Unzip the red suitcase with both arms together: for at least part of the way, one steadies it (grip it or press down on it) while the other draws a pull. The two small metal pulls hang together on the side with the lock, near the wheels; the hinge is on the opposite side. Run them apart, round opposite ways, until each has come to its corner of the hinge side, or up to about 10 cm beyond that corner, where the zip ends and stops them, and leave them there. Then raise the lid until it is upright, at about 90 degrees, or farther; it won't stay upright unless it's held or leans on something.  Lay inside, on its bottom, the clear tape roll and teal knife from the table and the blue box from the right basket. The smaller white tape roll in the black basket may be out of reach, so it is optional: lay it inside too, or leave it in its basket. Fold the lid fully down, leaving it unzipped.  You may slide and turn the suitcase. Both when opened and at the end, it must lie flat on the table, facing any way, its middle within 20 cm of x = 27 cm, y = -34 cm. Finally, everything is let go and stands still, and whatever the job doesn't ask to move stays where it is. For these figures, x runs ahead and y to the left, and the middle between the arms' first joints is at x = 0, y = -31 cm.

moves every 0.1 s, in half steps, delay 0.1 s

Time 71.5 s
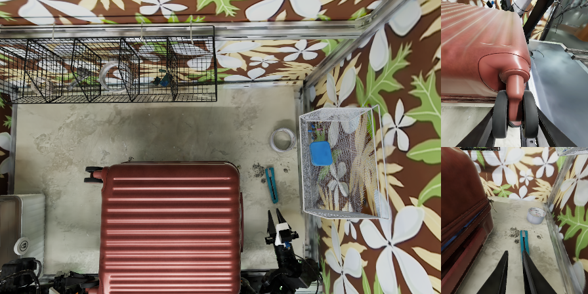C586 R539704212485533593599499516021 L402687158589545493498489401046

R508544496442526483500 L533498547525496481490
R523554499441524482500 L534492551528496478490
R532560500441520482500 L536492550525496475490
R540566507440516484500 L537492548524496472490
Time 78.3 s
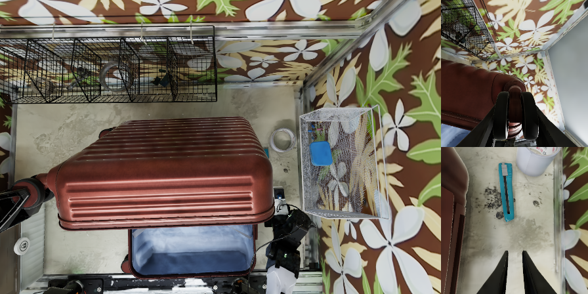C586 R547724216509585552599488504021 L413612239585490551500402482046

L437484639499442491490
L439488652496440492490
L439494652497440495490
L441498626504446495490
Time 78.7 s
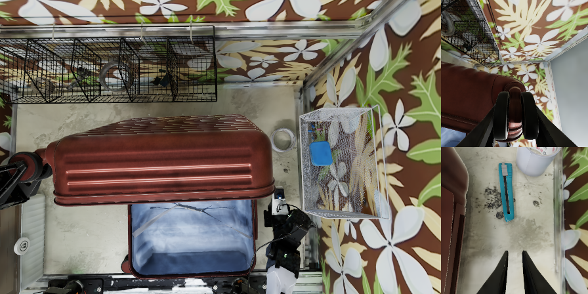C586 R547724216509585552599488504021 L413611251581496558500400493046

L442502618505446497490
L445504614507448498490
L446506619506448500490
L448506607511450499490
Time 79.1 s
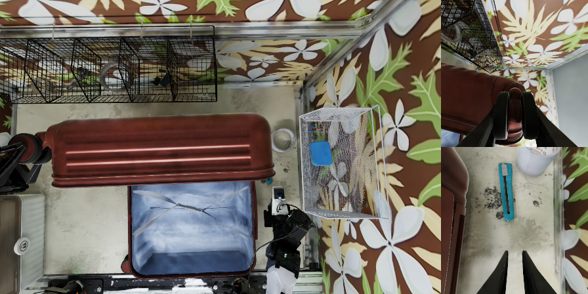C586 R547724216509585552599488504021 L413611258578500562500400501046

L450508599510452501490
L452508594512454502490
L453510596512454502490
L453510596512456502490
